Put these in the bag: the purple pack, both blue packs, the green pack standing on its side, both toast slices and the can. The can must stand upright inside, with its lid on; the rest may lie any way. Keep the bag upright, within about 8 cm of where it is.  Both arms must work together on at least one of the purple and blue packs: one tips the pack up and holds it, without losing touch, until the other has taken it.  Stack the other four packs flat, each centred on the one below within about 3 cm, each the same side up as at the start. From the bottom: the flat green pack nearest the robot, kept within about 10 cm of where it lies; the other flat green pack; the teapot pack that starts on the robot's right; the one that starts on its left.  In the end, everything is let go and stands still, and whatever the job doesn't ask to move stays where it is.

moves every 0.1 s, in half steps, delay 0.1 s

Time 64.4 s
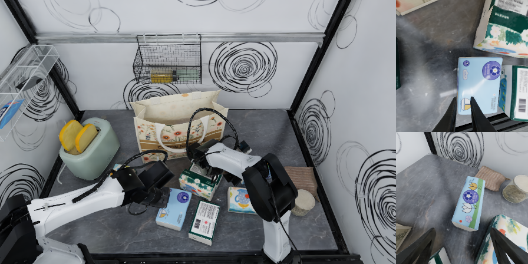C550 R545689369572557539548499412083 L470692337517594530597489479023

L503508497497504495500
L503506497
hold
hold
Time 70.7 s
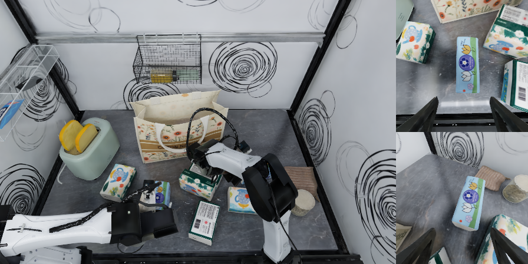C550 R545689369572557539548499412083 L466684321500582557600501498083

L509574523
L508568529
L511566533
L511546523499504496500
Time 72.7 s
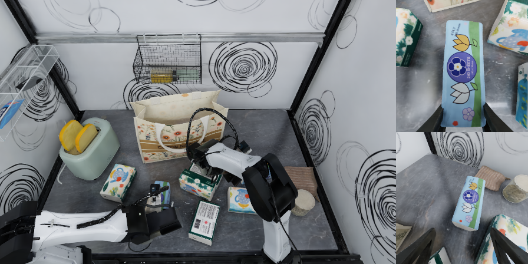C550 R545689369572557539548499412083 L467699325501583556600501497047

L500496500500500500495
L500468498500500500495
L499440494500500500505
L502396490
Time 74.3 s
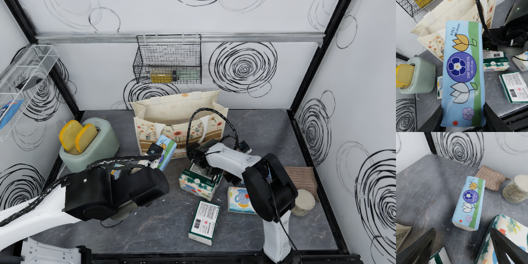C550 R545689369572557539548499412083 L466635334511565575585533460047

L535400605531542544500
L543424605526540539500
L549440596521540532500
L549448590518538527500
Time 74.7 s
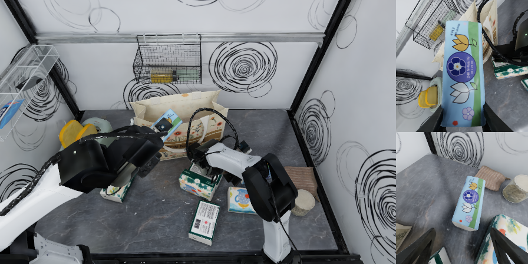C550 R545689369572557539548499412084 L467624350509560580568555451047

L544456564515530514500
L545456568516528512500
L544458574516528512500
L544454593518530512500
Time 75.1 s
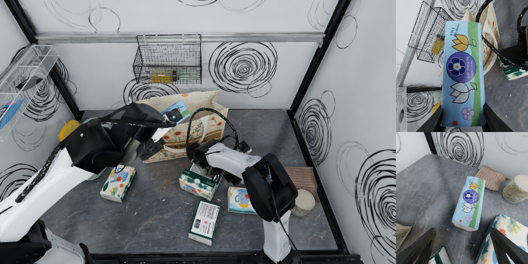C550 R545689369572557539548499412083 L469621359512559580555563445047

L541462571515524506500
L543464572517526508500
L544462576519528508500
L540458592520530509500
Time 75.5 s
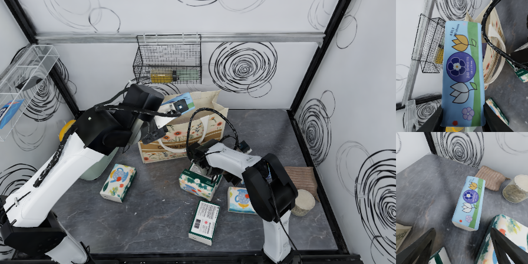C550 R545689369572557539548499412083 L472619370514559579542569441048

L541466598520530513500
L542470590520532513500
L543472578520532511500
L537474560519526507500
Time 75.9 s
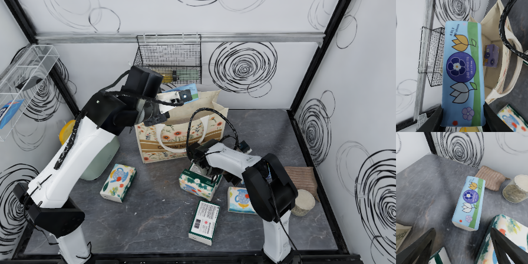C550 R545689369572557539548499412084 L474618383518558580527575440048

L535474551518524504500
L535474545518522502500
L533478545516518500500
L530484540515516499500
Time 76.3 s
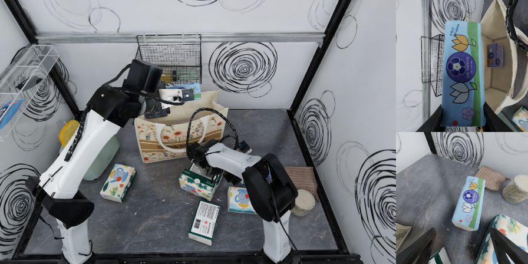C550 R545689369572557539548499412084 L475618389521558579515578439048

L530482540515514497500
L528480537515512497500
L528476537515512495500
L528476537515512495500
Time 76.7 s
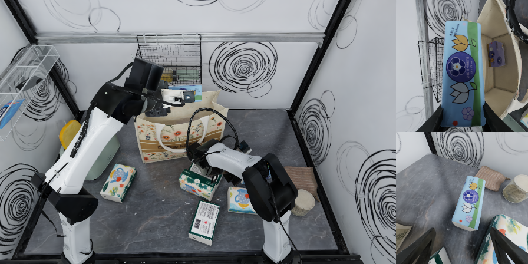C550 R545689369572557539548499412084 L476620392523558578506579439048

L525478533514510493500
L525478526512508491500
L524476522511504488500
L524474522511504488500
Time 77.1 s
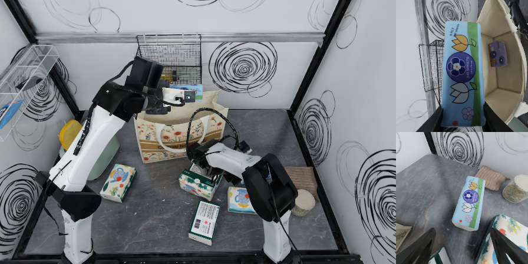C550 R545689369572557539548499412084 L476620394524558578503580440048

L522476520511502488500
L519484517509502490500
L517486516508502492500
L515488514508502492500
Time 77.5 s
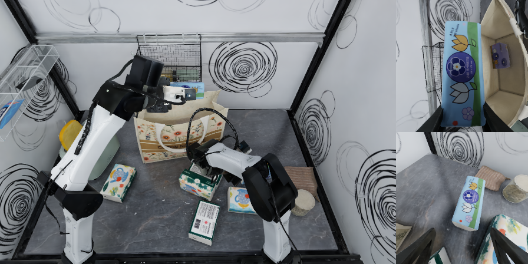C550 R545689369572557539548499412084 L478618395526556579504581442048

L512494511506502493500
L506496508
L500492502
L496488499
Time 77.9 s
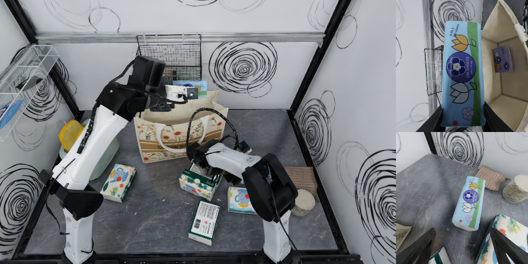C550 R545689369572557539548499412084 L480619397528554580505582443048

L497490497
L495494497
L497494495
L497494495
L497494495
L497494495
L497494495
L497494495
L497494495
L497496495
L497496495
L497496495
L497496497
L497496497
L499496498
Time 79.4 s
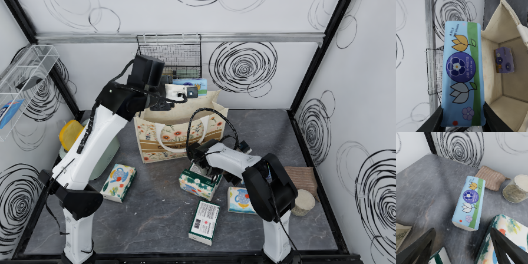C550 R545689369572557539548499412084 L480618397528553580506582444048

L499496498
L498496500
hold
hold
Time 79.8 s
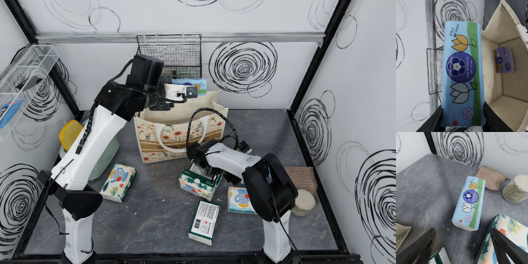C550 R545689369572557539548499412084 L479617396528552580506582444048

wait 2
L503532507488500499500
L505562514478502497500
L508580518472504497500
L516608526463510493500
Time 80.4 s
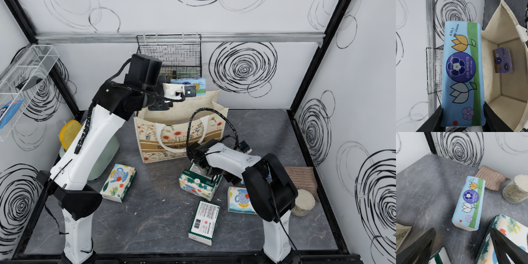C550 R545689369572557539548499412084 L478618396529554579509581442048

L526632531453516491500
L529620525459516492500
L531622524458518488500
L532614520457522482500
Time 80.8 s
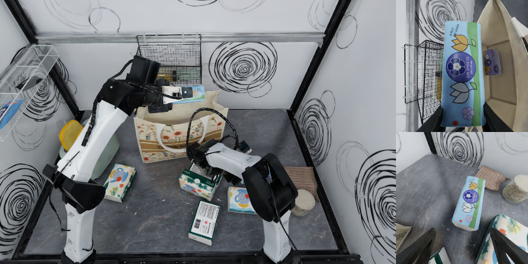C550 R545689369572557539548499412084 L478629400535564569510570430048

L531618524453524474500
L530632530449524472500
L532628520447522471500
L537614507446520467500
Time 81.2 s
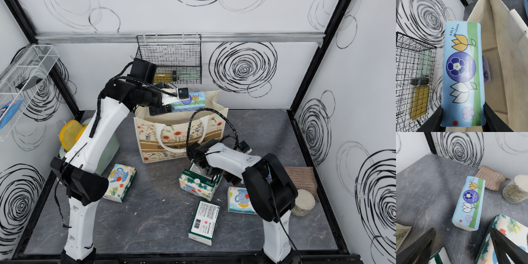C550 R545689369572557539548499412084 L479641405548569554513555418048

L539598493446516467500
L538590486446514467500
L534584479446510469500
L533582475443506470500
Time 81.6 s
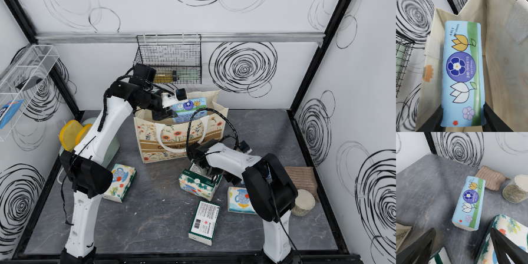C550 R545689369572557539548499412084 L481652406560571537516535408048

L531584474446504475500
L529592474445502481500
L525600479454502493500
L522602487467502502500
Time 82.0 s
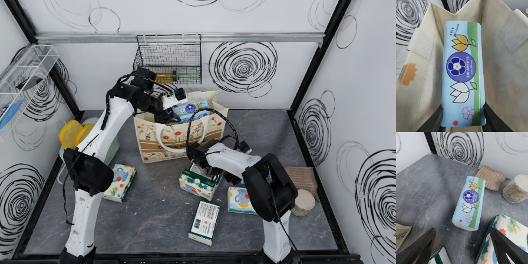C550 R545689369572557539548499412084 L484656404568568526520516403048

L517602488473502510500
L519600488478502513500
L516598493484504517500
L518604494483504519500
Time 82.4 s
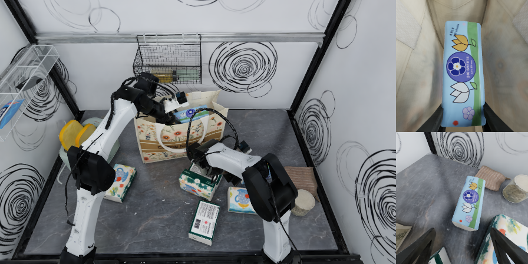C550 R545689369572557539548499412084 L484663404566572522522510403048

L515610495485506521500
L511612496486506523500
L507608496491508529500
L503600495495510530500
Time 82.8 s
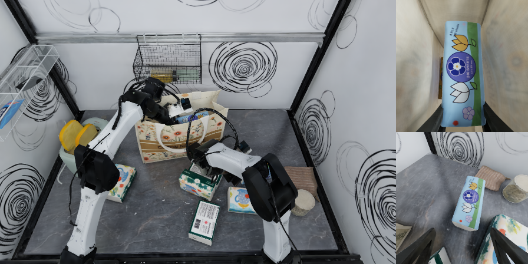C550 R545689369572557539548499412084 L485672405560577521523509403048

L504594493495510530500
L502580490494510523500
L504576493494508523500
L504574493495508521500
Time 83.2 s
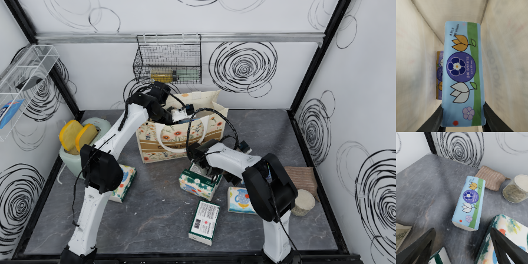C550 R545689369572557539548499412084 L485677405552582522521513403048

L506576493493506521500
L506576493493506521500
L508576494493506519500
L505574495493506519500
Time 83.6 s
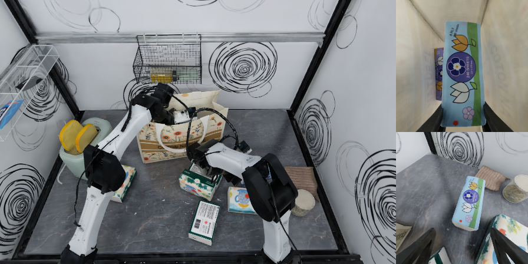C550 R545689369572557539548499412084 L486680406547585524520517403048

L503570495494504517500
L503566495492504515500
L501560494493506513500
L501560494491506510500
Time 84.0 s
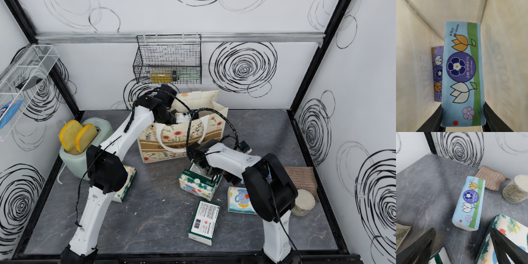C550 R545689369572557539548499412084 L486682406543587525519519404048

L503558495491506510500
L504558493489506510500
L502552492492504508500
L500532490495504505500
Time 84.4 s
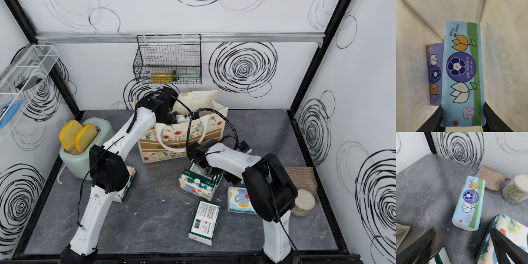C550 R545689369572557539548499412084 L486687406541588523518517403048

L502508490
L505490495
L507484497
L505486497
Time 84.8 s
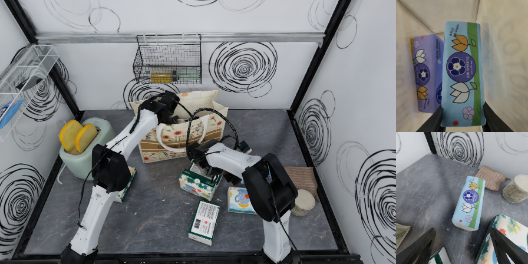C550 R545689369572557539548499412084 L486691405539590521516515403048

L504486499
L502486499
L502486499
L500486498
L500488498
L500488498
L500488498
